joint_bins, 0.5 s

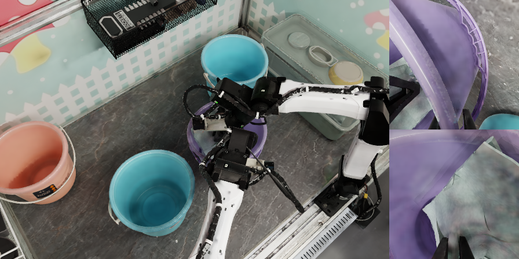R joints 34 100 84 -51 -6 -25, 335 -60 143, 28 31 -91, 86 -50 9, 9. L joints -56 92 77 -44 -8 78, 252 -14 162, 42 -34 -84, -65 54 -54, 13. Camera 7 286 962, 41 -32 -86, -62 -79 0

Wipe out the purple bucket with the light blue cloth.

138 123 133 119 132 137 0 128 128 128 128 128 128 0
